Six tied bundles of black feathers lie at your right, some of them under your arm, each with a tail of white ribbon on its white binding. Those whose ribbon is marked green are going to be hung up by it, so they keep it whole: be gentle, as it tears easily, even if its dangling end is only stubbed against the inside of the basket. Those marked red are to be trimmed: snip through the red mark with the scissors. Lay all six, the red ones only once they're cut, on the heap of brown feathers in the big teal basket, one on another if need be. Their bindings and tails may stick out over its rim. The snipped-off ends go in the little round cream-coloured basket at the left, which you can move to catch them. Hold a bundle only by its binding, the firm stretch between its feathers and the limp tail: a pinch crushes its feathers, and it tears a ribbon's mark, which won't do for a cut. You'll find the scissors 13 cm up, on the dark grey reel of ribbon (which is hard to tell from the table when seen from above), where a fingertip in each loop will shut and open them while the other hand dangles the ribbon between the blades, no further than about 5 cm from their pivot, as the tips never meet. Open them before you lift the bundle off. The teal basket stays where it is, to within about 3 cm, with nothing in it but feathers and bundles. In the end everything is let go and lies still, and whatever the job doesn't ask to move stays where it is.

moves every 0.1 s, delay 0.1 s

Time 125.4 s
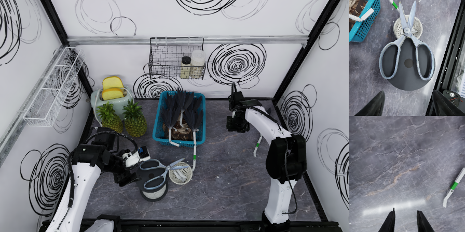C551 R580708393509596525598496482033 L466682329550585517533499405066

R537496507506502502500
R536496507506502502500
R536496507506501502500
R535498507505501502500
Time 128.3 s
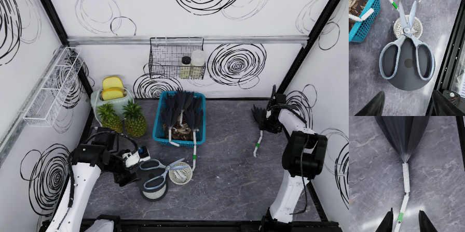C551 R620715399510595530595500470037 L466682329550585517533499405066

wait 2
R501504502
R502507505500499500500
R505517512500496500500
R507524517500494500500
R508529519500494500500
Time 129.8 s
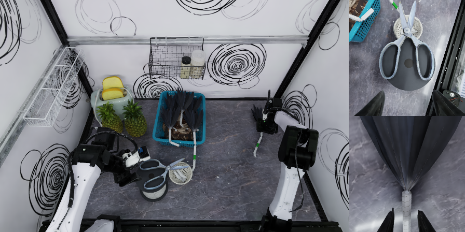C551 R623731408507595531597500477034 L466682329550585517533499405066

R501506504
R501507504
R501509504
R501509503
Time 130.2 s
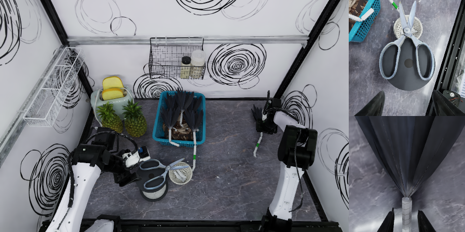C551 R623732409507595531597500477034 L466682329550585517533499405066

R501506502
R501503501
R501502501
R500502500
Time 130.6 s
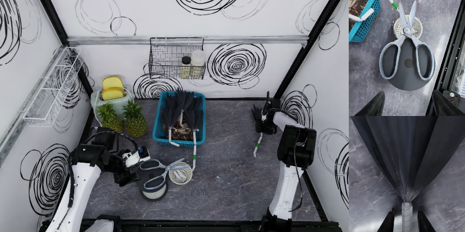C551 R623733409507595532597500477034 L466682329550585517533499405066

R500503500
R500502500
R500502500
hold
hold
R500502499
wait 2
R500502499
R500502499499500500465
R500502499499500500465
R501501498499500500486
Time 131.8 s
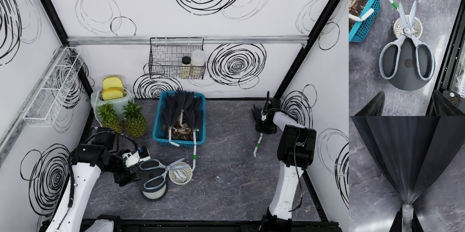C551 R623733410506594532597501477009 L466682329550585517533499405066

R501501497499500499491
R501501497499501499491
R500502497499500500491
R501495498
R501488500
R501468502500500499491
R502449506502499499491
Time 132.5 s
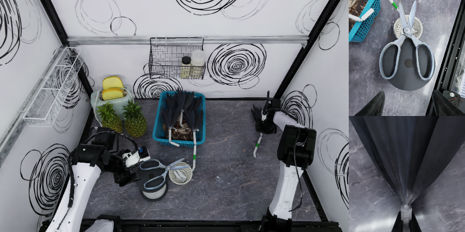C551 R623732409506595531597501477010 L466682329550585517533499405066

R502430509505497499491
R501419509507495499491
R492417502507494499491
R483417496508493499491
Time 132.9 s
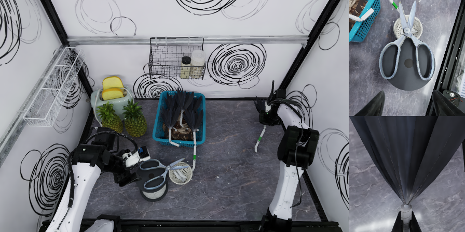C551 R625717414507594535598500479010 L466682329550585517533499405066

R470429488507493500491
R462436486507493500491
R452448485508493500491
R448460483507493501491
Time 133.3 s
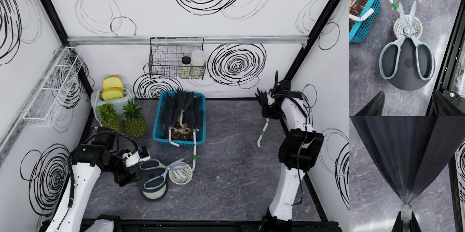C551 R618700412506592539599500486010 L466682329550585517533499405066

R450469481506495501491
R455470486508497501491
R457468488510498501491
R457466488511498501491
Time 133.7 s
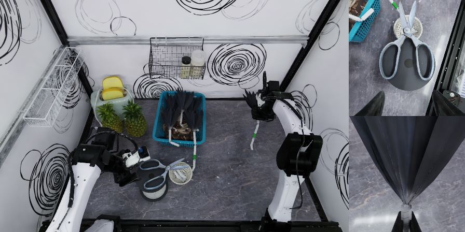C551 R602699405502593538600501493010 L466682329550585517533499405066

R457464489512499500491
R458465488512499500491
R458466488511499501491
R459468487511500501491
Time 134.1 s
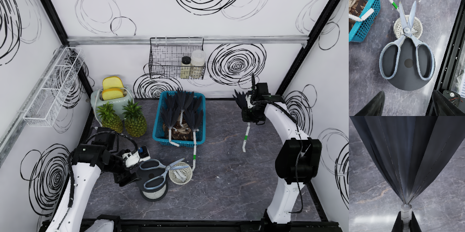C551 R590695401501591541600500498010 L466682329550585517533499405066

R459468487511500501491
R459469486510500501491
R459469486510500501491
R460469486510500502491
